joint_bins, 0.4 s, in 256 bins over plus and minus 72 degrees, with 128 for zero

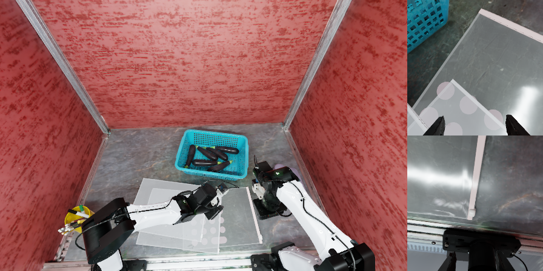R joints 15 71 58 -86 -2 1, 146 -261 139, -14 -3 -99, 22 -98 -1, 35. L joints -59 104 57 -1 -1 -2, 233 -88 58, 36 -57 -74, -84 -54 1, 56. Camera -62 -28 881, 64 -1 -77, -4 -100 -1

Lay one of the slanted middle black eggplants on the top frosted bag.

132 164 163 134 130 113 124 140 91 101 115 120 121 156
